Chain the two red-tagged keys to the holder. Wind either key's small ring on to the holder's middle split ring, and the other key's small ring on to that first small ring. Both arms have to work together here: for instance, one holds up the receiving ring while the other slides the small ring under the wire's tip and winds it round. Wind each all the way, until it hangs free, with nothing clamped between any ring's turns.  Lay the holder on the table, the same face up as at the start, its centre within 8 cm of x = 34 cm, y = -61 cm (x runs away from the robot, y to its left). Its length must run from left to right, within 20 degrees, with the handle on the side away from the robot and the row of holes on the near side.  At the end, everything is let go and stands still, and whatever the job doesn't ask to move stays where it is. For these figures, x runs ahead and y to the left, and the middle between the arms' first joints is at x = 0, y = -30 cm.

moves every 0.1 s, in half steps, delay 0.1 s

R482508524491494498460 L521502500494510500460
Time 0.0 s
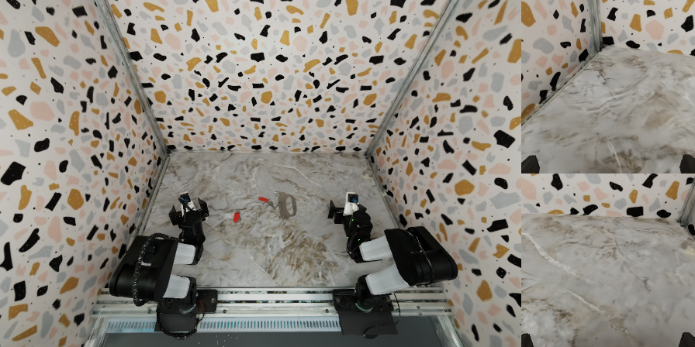C549 R595692380507525597600494494095 L431687374458520589591508541095

R466514547484488494460 L541504502489520501460
R453516568480484493460 L557504502486526501460
R444514576477482490460 L567506503484532500460
R441520570472480489465 L571510504482534503468
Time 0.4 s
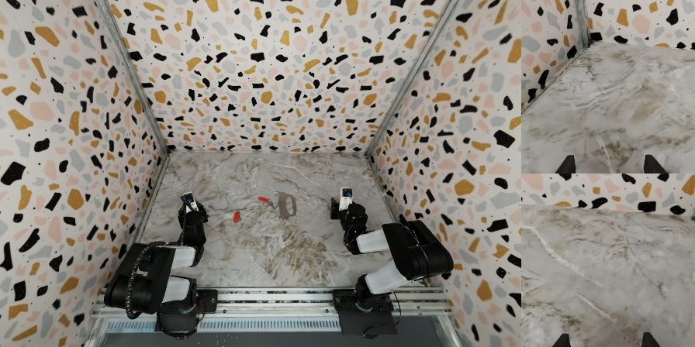C549 R591694387503531595600492500037 L436688373466524591594509533037

R444524560472482489484 L567508506482532503487
R440524556469480486500 L571504510482534503500
R435524552467480486500 L576500511483536501500
R440518546471482488500 L569498510485534502500
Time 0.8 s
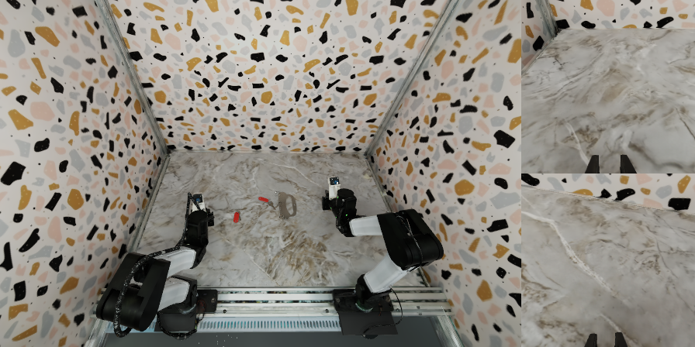C549 R582696398496542591599488511012 L446690373480533592598511517015

R439516542468480488500 L574500507483536501500
R436520537465478485500 L577498507483538501500
R442518529468480488500 L570496506486534501500
R435516525468478488500 L574494507486536501500
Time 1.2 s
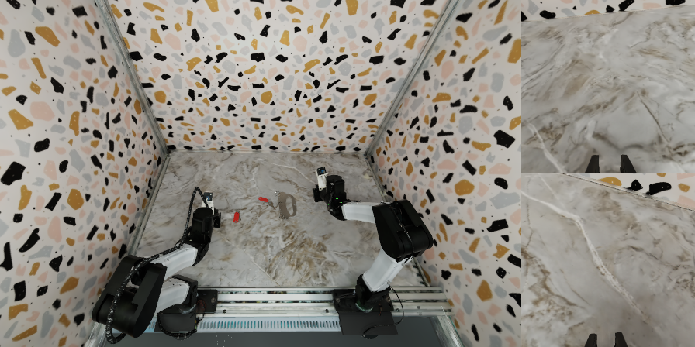C549 R572696407489554584596484522012 L456692373496542591599512499015

R430520521465478485500 L581496505483538501500
R443516516471482488500 L570492506487532502500
R435514510469478486500 L575496505486536501500
R432516504464476484500 L581502502482540503500
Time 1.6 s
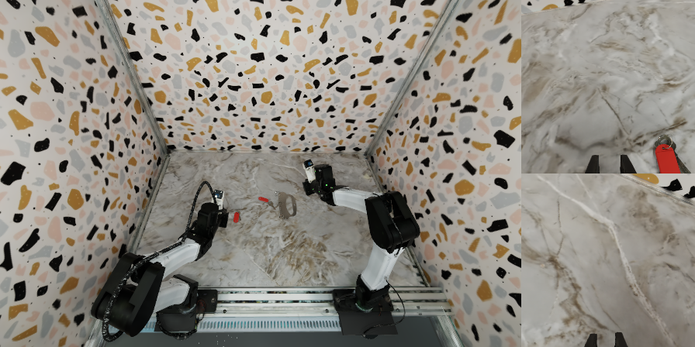C549 R562696412484565575592483534012 L466692374511549586598511481015

R419514504461472481500 L595502504479546503500
R412514497458470481500 L604498504479550500500
R416518477456468480500 L605500499479552500500
R424524465453468480500 L605504496476552500500
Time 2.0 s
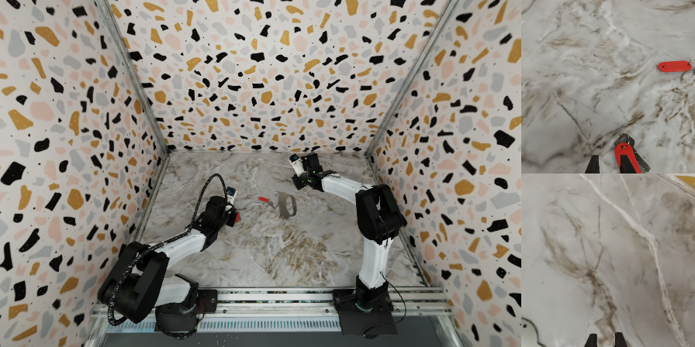C549 R548696416479576562585483549012 L478693374527558577592508461015

R430526452452470479500 L604504494476552500500
R434524445453470477500 L604502494476552500500
R439526433453470477500 L573500493484540500500
R444528424452468476500 L545498492490526499500
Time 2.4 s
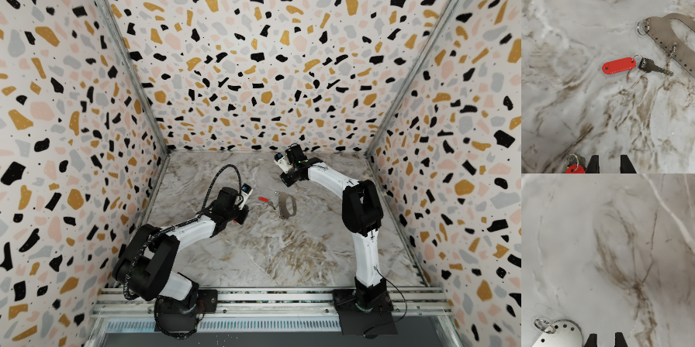C549 R533696414478588543574486566012 L494695375545568558579501438015

R455536418453470477500 L521496492496514499500
R465538419458474479500 L514492496499508499500
R480538420461478481500 L514488502501506499500
R486532431466482484500 L513486503503506500500
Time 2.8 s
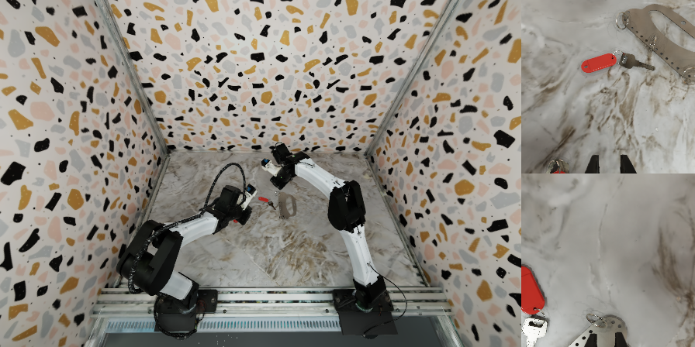C549 R525700407480594527565492576012 L495696373547570555576500435015

R492524442472484486500 L512488505503504500500
R496518451477488487500 L509492502
R496516456480488490500 L504498501
R496514459481490491500
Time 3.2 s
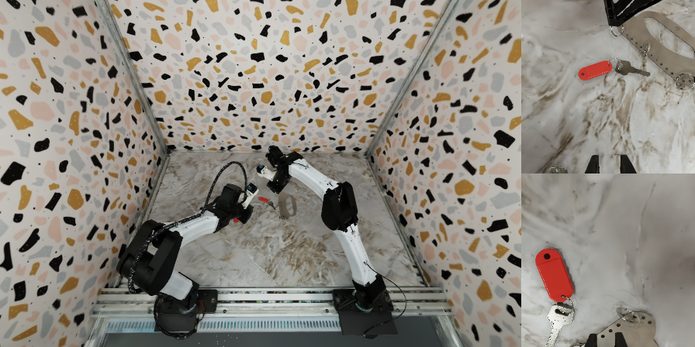C549 R522702401484597516559497581012 L497694374548569554575500434015

R496514462483490493500
R495514463484492491500
R495514463484492491500
R497512468485492492500
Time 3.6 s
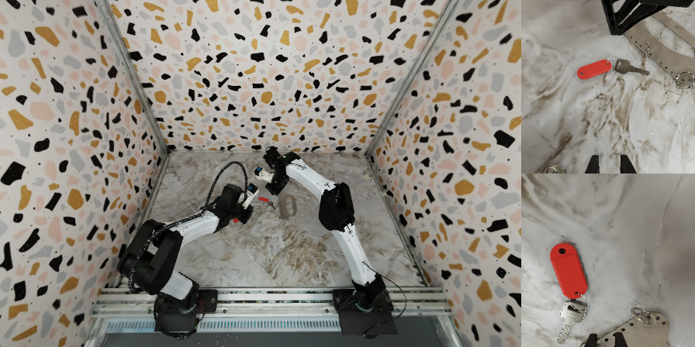C549 R521704399485598511556499583012 L497695374548569554575500434015

R501510472487494494500
R504506477488496495500
R506504481490498496500
R505504483493498496500
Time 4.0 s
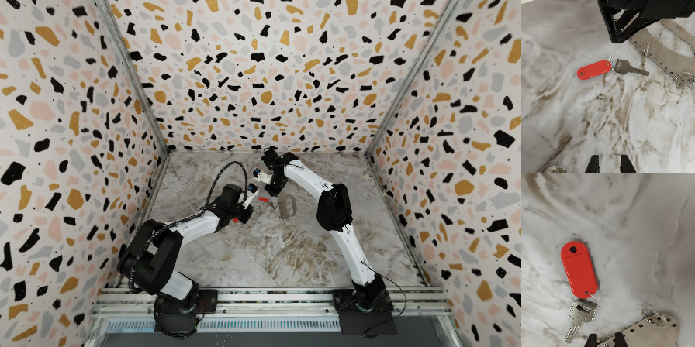C549 R520704398486599509555500584012 L497695374548569554575500434015

R506506481493498496500
R503506484493498496500
R503506487494498498500
R501504490
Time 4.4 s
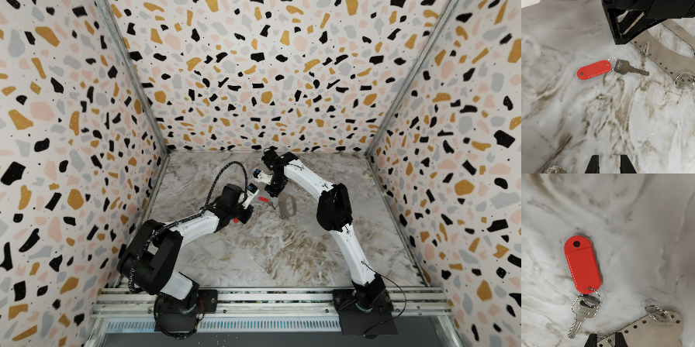C549 R521705396487599507554501584012 L497695374548569554575500434015

R500502494
hold
hold
hold
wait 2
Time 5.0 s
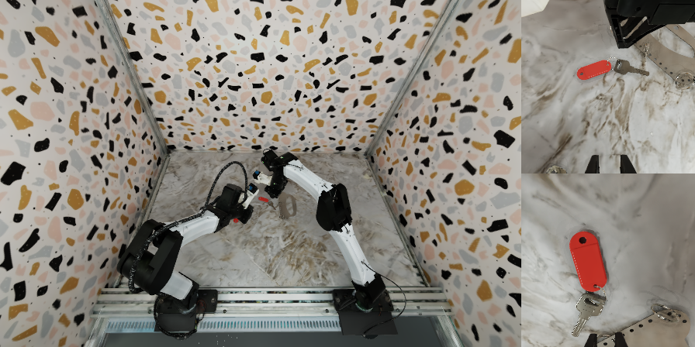C549 R521705395488599506554502584012 L497695374548569554575500434015

hold
R499496504
R499494504
R499494504
R495502506501504501500
R491510508501506501500
R492510506501506501500
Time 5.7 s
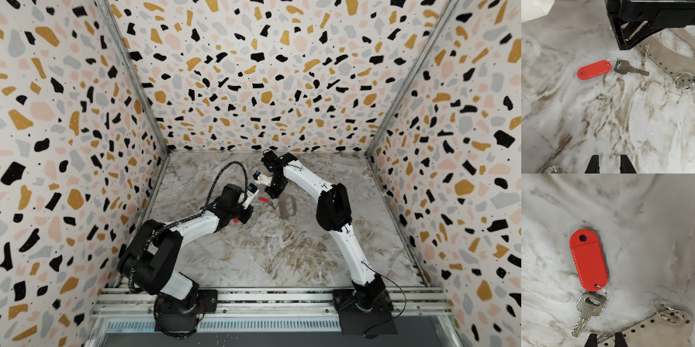C549 R521705395488599505554502584012 L497695374548569554575500434015

R489516506500508500500
R489522506500508500500
R490526505500508500500
R492526506500508500500
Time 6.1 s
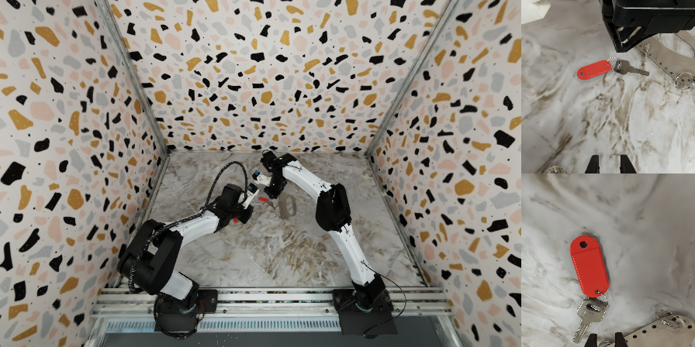C549 R520707395487599506555502583012 L497695374548569554575500434015

R495528506500508500500
R497530503499508499500
R499530501497506497500
R499524501497506497500
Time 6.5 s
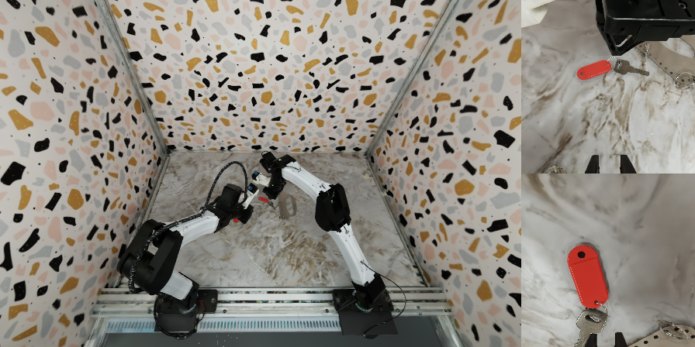C549 R519708396487599507556502583012 L497695374548569554575500434015

R500520500497506497500
R499516501
R499512501
R499512501
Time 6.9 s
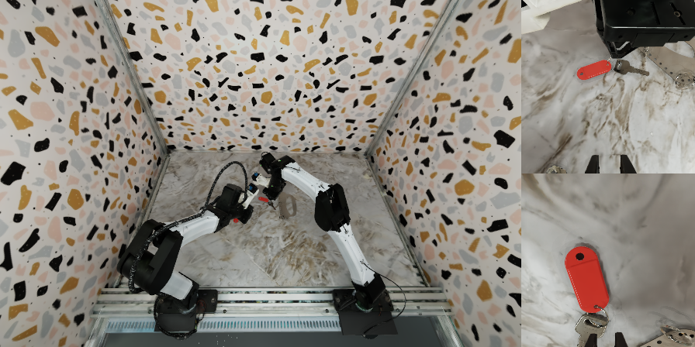C549 R519709396487599506557502582012 L497695374548569554575500434015

R499510501
R499506504
R499498504
R499494504
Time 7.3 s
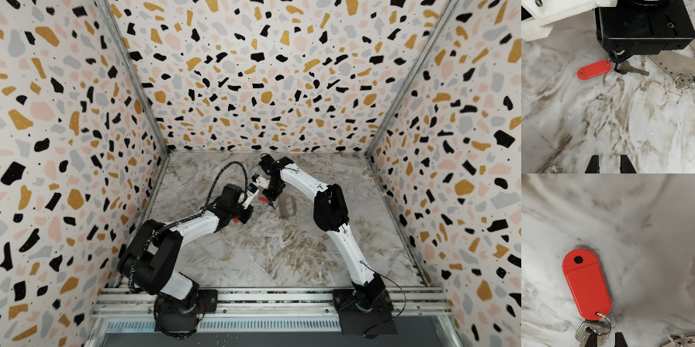C549 R519711395488599505558503581012 L497695374548569554575500434015

R500494503
R500496503
R500496503
R500496503
hold
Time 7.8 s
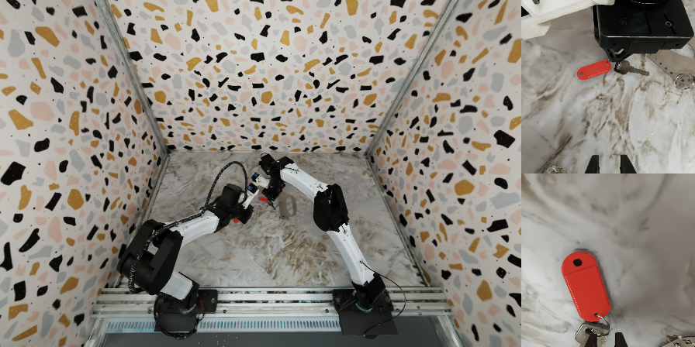C549 R519711396488599505559503581012 L497695374548569554575500434015

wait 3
R501502499
R501504501
R501506501
R501506501
R501510501
R501512501
R500516500
R503518500
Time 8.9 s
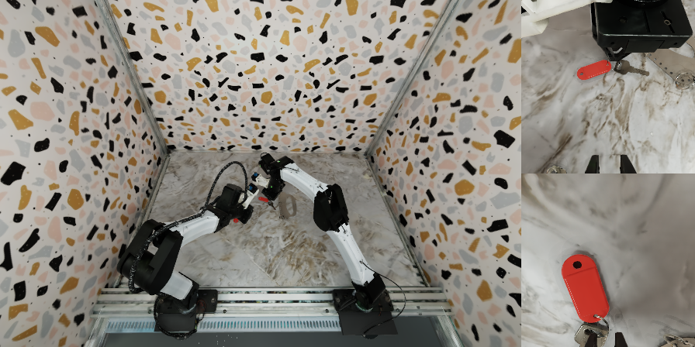C549 R518711396487599506558503581012 L497695374548569554575500434015

R504522498
R504526496
R505526494
R505526494
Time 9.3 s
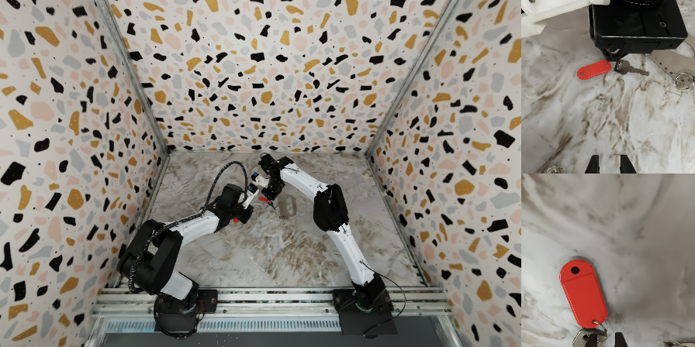C549 R518711397487599507558502581012 L497695374548569554575500434015

R505524494
R505522494
R504518496
R505518494
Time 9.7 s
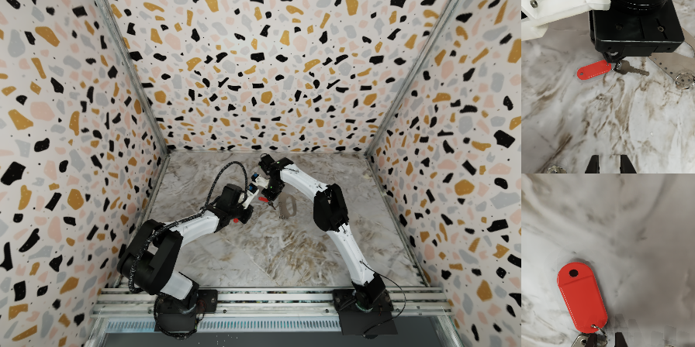C549 R518712397487599507558502581012 L497695374548569554575500434015

R505518494
R505518494
R505516494
R504512496
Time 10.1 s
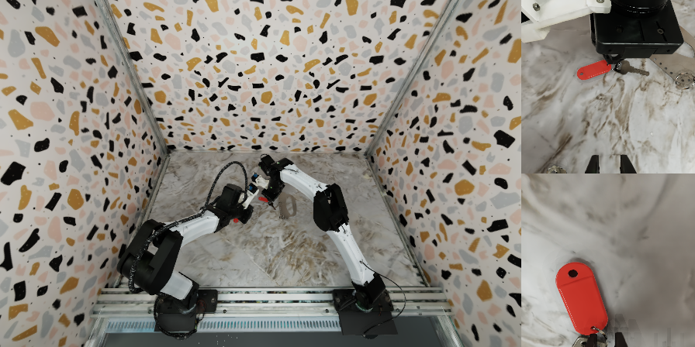C549 R518713396487599506558502581012 L497695374548569554575500434015

R503508497
R501504499
R501504499
R501504499
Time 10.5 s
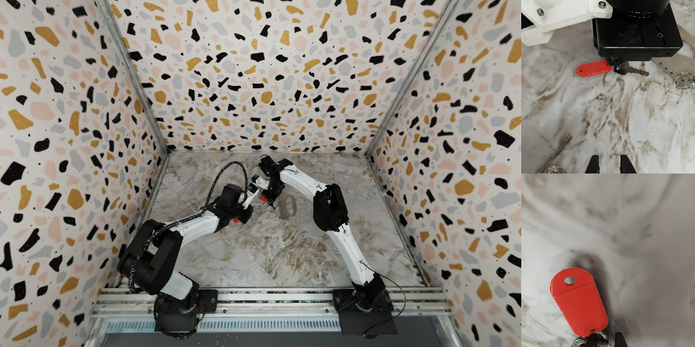C549 R518714396487599506559503581012 L497695374548569554575500434015

R501504499
R501504499
R501504499
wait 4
R500500500
hold
hold
hold
R500502500
hold
R500502500500500500495
R500502500500500500495
R500502500500500500495
R500502500500500500495
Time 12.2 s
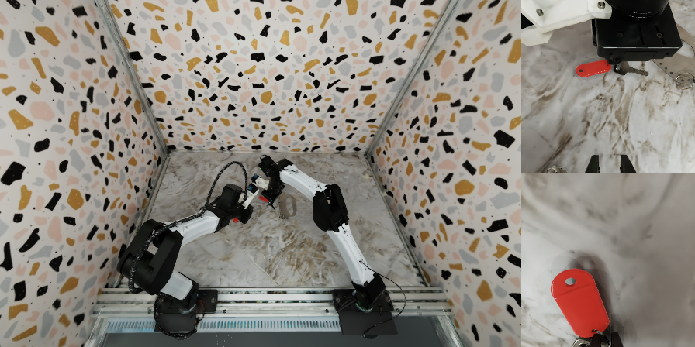C549 R518714396487599506558503581007 L497695374548569554575500434015

R500502500500500500495
R500502500500500500495
R500502500500500500507
hold
hold
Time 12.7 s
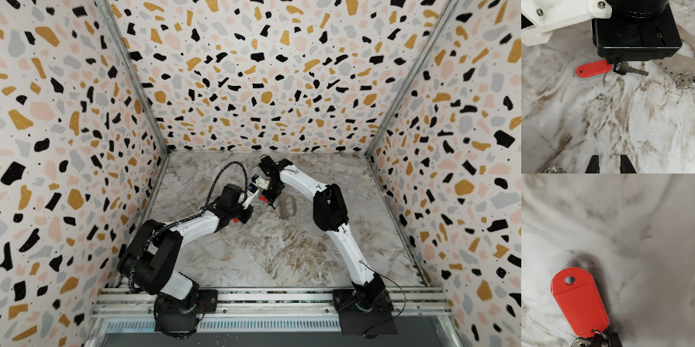C549 R518714396487599506558503581007 L497695374548569554575500434015

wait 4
R500498500
R500496500
R500494500
R500492500
R500488500
R500480500
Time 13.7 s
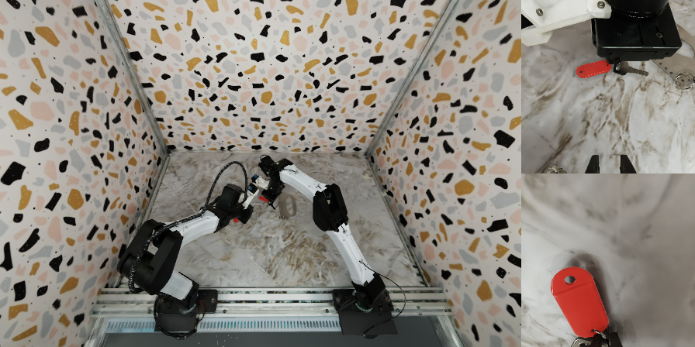C549 R518714396487599506559503581007 L497695374548569554575500434015

R500472500
R500458500
R500444500
R499446501
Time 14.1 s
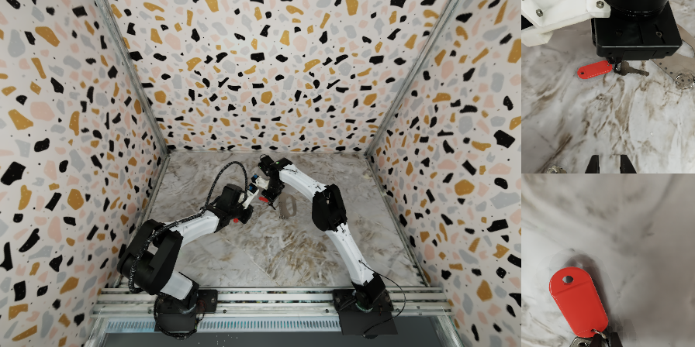C549 R519714396489599504559503581007 L497695374548569554575500434015

R497452500
R499464499
R499466501
R496466504504500504500
